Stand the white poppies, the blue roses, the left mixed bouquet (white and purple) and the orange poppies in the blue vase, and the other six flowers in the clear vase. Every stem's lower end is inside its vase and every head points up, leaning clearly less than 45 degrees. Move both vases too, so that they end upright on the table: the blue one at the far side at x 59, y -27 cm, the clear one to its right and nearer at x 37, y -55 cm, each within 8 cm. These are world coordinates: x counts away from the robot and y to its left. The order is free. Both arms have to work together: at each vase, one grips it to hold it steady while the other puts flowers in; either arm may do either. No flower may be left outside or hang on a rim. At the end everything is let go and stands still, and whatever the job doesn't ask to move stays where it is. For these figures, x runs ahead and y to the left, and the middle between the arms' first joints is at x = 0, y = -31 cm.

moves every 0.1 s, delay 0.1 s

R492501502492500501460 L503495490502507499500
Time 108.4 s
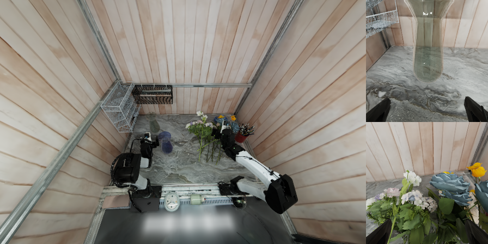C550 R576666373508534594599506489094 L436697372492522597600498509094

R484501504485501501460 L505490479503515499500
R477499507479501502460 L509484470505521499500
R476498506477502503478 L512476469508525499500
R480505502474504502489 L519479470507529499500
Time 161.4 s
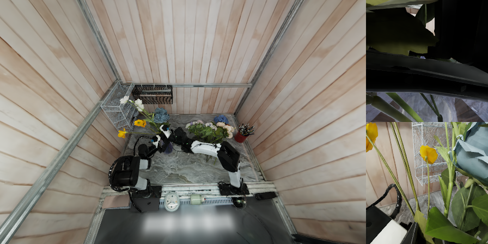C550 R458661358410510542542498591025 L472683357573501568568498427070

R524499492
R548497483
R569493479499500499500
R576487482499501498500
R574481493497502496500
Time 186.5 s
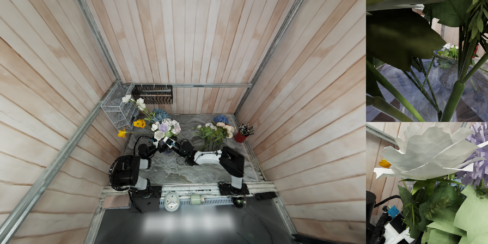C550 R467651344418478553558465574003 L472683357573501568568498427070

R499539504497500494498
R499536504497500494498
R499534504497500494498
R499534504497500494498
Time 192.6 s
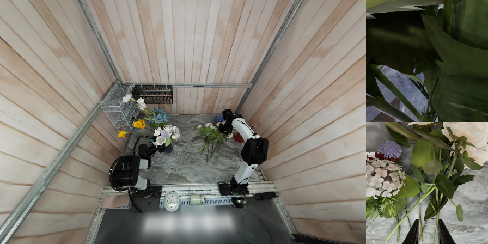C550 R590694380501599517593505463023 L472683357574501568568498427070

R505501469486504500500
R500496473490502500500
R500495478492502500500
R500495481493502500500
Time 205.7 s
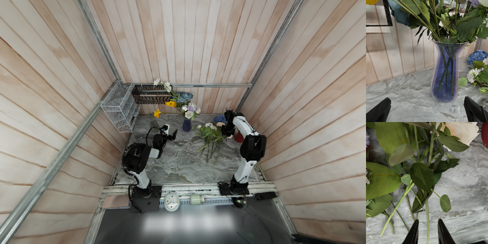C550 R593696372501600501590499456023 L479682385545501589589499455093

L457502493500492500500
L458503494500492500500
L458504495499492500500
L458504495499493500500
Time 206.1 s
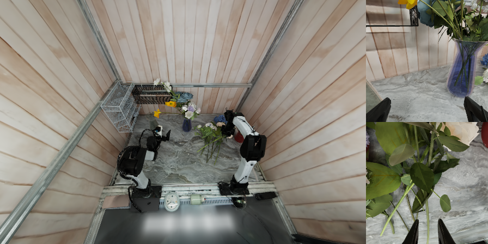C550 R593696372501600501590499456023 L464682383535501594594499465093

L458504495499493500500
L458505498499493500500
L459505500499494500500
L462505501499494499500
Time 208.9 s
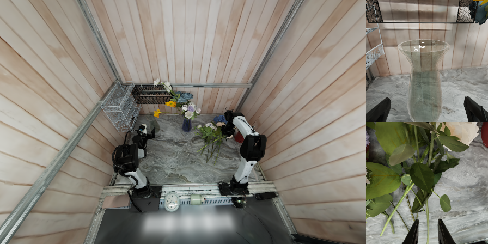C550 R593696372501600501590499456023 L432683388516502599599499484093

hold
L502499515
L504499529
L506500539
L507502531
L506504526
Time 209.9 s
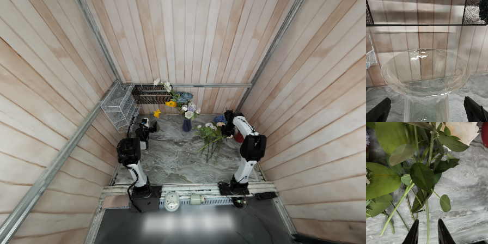C550 R593696372501600501590499456023 L433682404517500599599500483093

L504504512
L504503511
L504503510
L504503510
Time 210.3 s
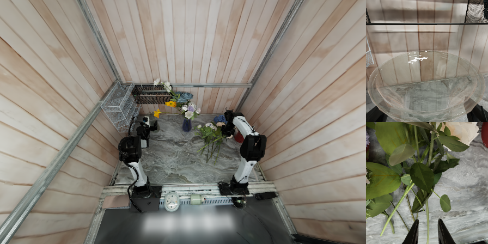C550 R593696372501600501590499456023 L433683408516501599599499484093

L504503510
L503503507
L503503504
L503502502
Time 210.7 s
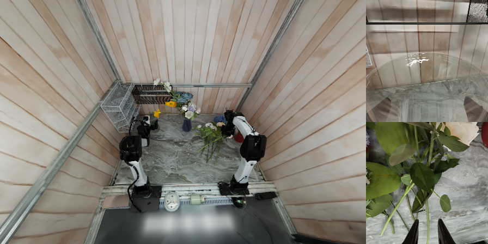C550 R593696372501600501590499456023 L434683411516501599599499484093

L503502502
L503502502
L503501501
hold
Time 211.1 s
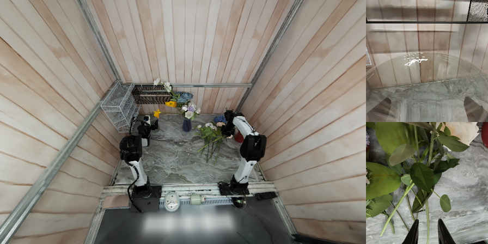C550 R593696372501600501590499456023 L434683411516502599599499484093

hold
hold
hold
hold
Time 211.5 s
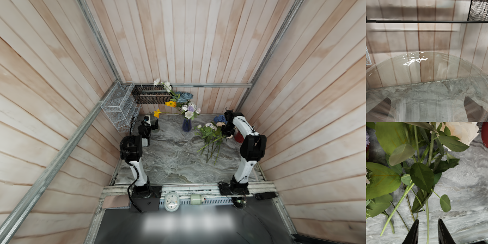C550 R593696372501600501590499456023 L434683411515502599599499485093

hold
L500500500500500500460
L500500500500500500460
L500500500500500500460
L501500500500501500460
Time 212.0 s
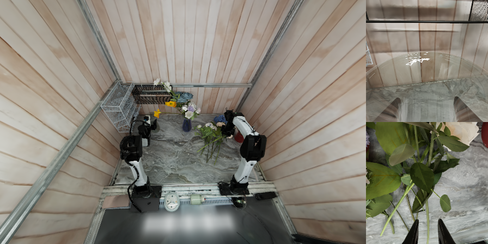C550 R593696372501600501590499456023 L434683411514502599599499486067

L501500500500501500460
L501500500500501500460
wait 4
L501488500
L501476500
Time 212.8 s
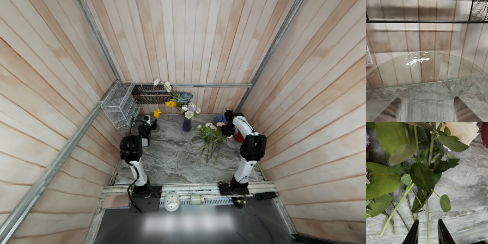C550 R593696372501600501590499456023 L434683411514502599599499486067

L501477499
L501478498
L501478498504500500490
L500478498504500500490
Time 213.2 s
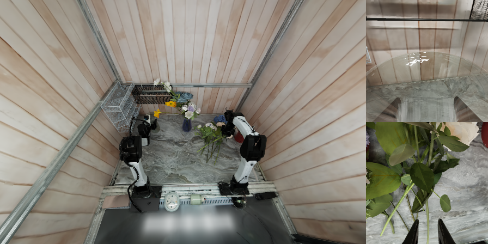C550 R593696372501600501590499456023 L434683412515505599599498485067

L500478498505500500490
L500478498505500500490
L500478498505500500490
L500479499506500500490
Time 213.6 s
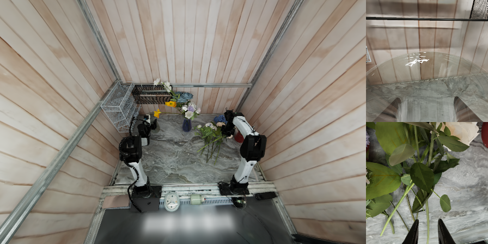C550 R593696372501600501590499456023 L434683411515507599599498485067

L500480499506500501490
L500480500507500501490
L500480500507500501490
L500481500507500501490
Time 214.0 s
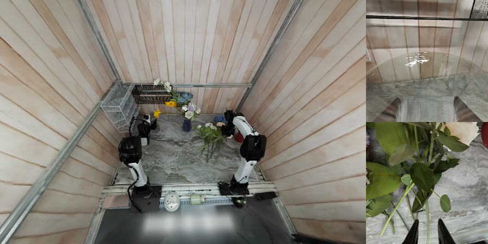C550 R593696372501600501590499456023 L434683411515508599599497485067

L500481500507500501490
L500482500507500501490
L499485500506500501490
L499489501505500501490
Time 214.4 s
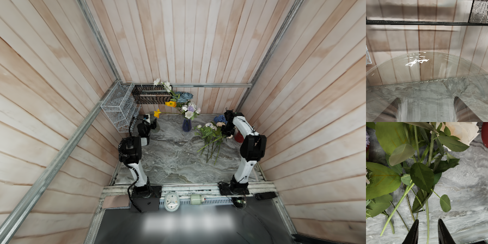C550 R593696372501600501590499456024 L434681411515505599599497485067

L499493501
L500497501
hold
hold
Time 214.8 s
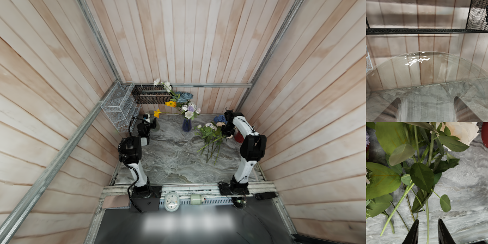C550 R593696372501600501590499456024 L434678411515502599599499485067

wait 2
L509501488499504500490
L518500476499507500490
L521501471499509500490
L526501467500511500490
L530502466500513500490
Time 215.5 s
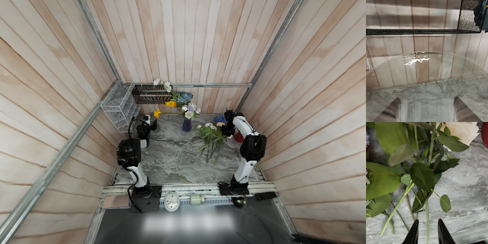C550 R593696372501600501590499456024 L438677405520502598598498480067

L528505468499512500490
L530506466499513500490
L530506465499513500490
L527507467498512500490
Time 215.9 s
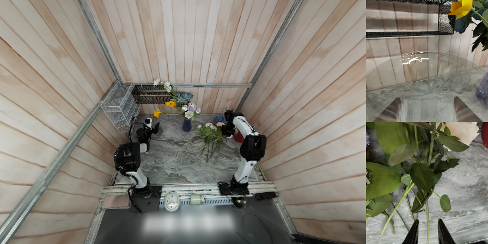C550 R593696372501600501590499456024 L445676395531500595595499469067

L529507466498512500490
L530508465498513500490
L527510468497511500490
L527512466496512500490
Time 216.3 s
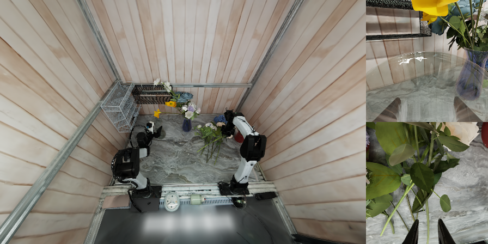C550 R593696372501600501590499456024 L453674385542499591591500458067

L527512465496512500490
L525514468496511500490
L527515467495512500490
L528516465495512500490
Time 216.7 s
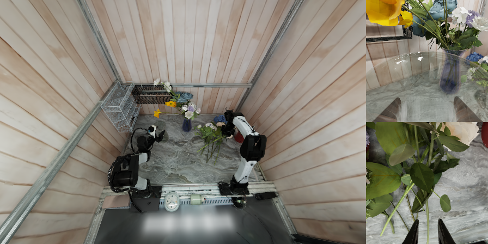C550 R593696372501600501590499456024 L461672375552497585585501448067

L524516468494511500490
L525517466494511500490
L526519466493511501490
L523523469491510501490
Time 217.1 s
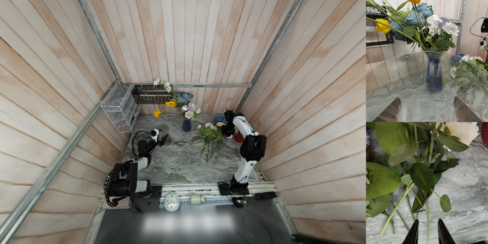C550 R593696372501600501590499456024 L469670364562495578578503438067

L525525468490511501490
L524526468489511501490
L522528471488509501490
L523530469488510502490
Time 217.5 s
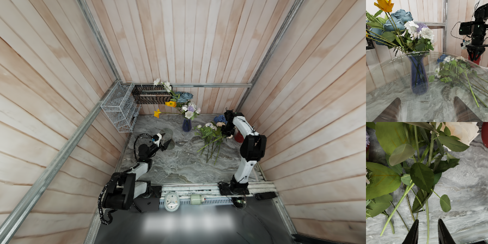C550 R593696372501600501590499456024 L477669353571493570570505429067

L521531472488509502490
L519533474487508502490
L513532483487505503490
L507538491487503503490
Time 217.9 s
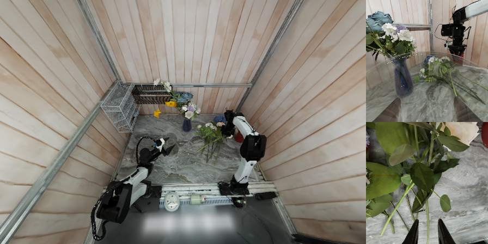C550 R593696372501600501590499456024 L484669343579493561562505421067

L503542496488501503490
L502545498488500503490
L502540498490500502490
L502531497493500502490
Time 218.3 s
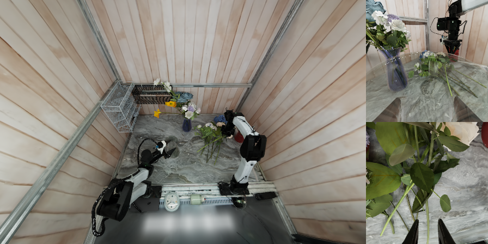C550 R593696372501600501590499456024 L486675341580497559559502420067

L502525498495500501490
L502524497495500501490
L502526497494500502490
L501527497493499502490
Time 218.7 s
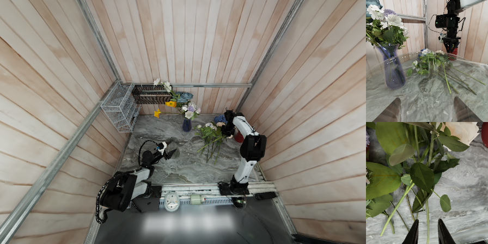C550 R593696372501600501590499456024 L487678341581496558558502419067

L500524498493499502490
L499523499493499502490
L498522499493498502490
L498522499492498502490
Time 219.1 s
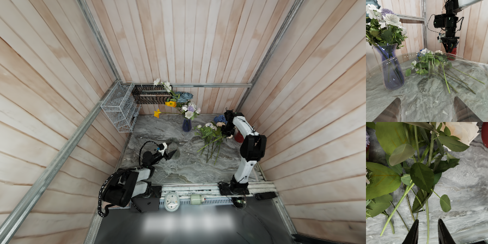C550 R593696372501600501590499456024 L487679340582495558558503418067

L498524499491498502490
L498524500491498502490
L499522500491498502490
L499514501494499502490
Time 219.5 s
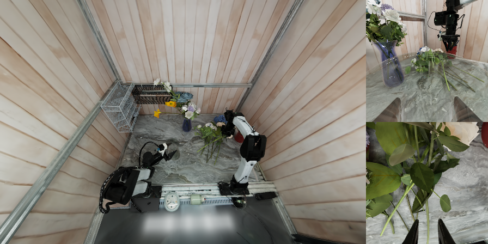C550 R593696372501600501590499456024 L487682340581498558558501419067

L500506501497499501490
L500504501
L500504501
L500504500
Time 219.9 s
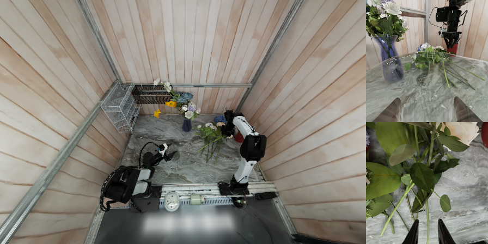C550 R593696372501600501590499456024 L487683340581500559559499419067

L500504500
R497514499504498498500 L500504500
R495529498507497497500 L500504500
R495528498507497497500 L500504500
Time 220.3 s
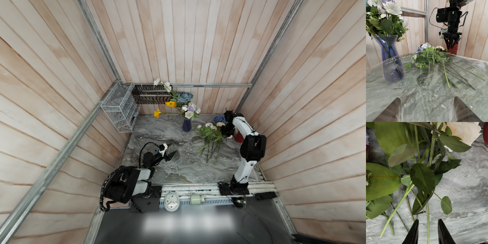C550 R593699371502600501590499457024 L487683340580500559559499420067

R497525508510498497500 L500504500
R501521516512498497500 L500504500
R502522514511499497500 L500504500
R502513512508499497500 L500504500
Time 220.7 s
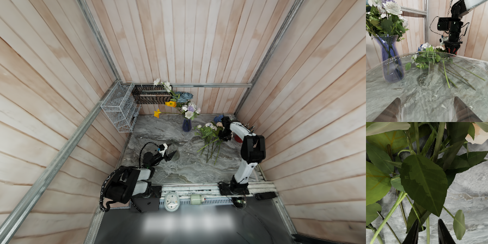C550 R591710369503600504591499459024 L487683340580500559559499420067

R502510513507499497500 L500503500
R502509513506499498500 L500504500
R503513508504499498500 L500504500
R503515505 L500503500
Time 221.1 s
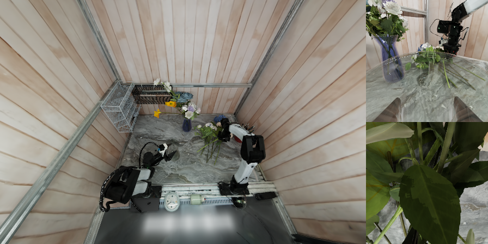C550 R591714372504599509591500459024 L487683340580500559559499420067

R503514504 L500503500
R503514504 L500503500
R504516503 L500503500
R504518501 L501503499
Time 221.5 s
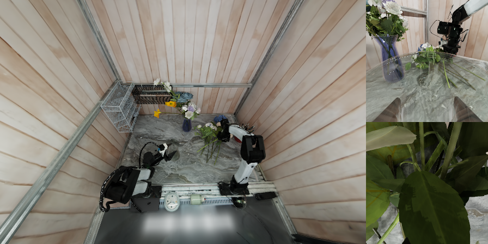C550 R591715373504599512591502460024 L487683340580500559559499420067

R504518500 L500503499
R504514500 L500503500
R504511500 L500503500
R504509500 L500503499
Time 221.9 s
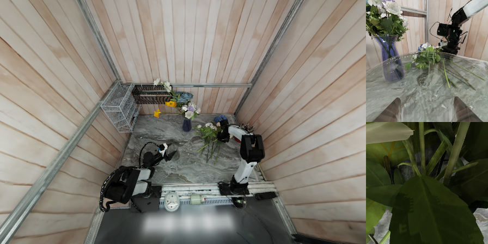C550 R591718373504599512592502460024 L487683340580500559559499420067

R504509499 L500503500
R504509499498500498500 L500503500
R504509498 L500503500
R503506499 L500503500
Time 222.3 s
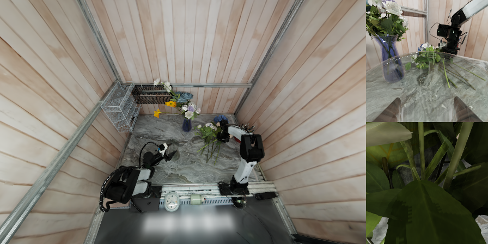C550 R591719373505599512592500460024 L487683340580500559559499420067

R502502499 L500503500
L500503500
L500503500
L500503499
